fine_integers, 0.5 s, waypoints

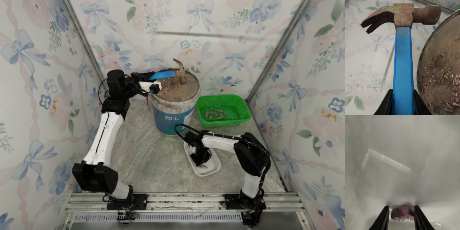R 201 -96 21, -16 -9 -98, 49 -87 0, 34. L 439 164 478, 73 -68 -2, -20 -19 -96, 25. Camera -119 78 884, 63 -1 -78, 0 -100 1
20128,-9565,2100,29810,7833,-2841,3424,43883,16358,47753,-10450,17142,-18954,2461

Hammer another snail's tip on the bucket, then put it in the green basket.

20168,-9523,1635,29796,7790,-2887,3010,43878,16353,47729,-10464,17153,-18953,0
